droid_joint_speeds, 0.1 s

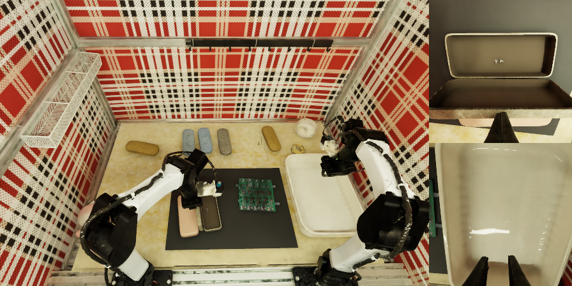R joints -13 92 86 -74 -2 -17, 314 -361 174, 16 2 -99, 9 -100 0, 20. L joints -32 91 67 -61 7 49, 239 130 102, 0 -16 -99, -99 -13 2, 0. Camera -128 80 895, 64 -3 -77, -2 -100 1

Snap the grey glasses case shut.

[0.00, 0.00, 0.00, 0.00, 0.00, 0.00, 0.78, -0.10, 0.10, 0.11, 0.01, -0.01, -0.10, 1.00]
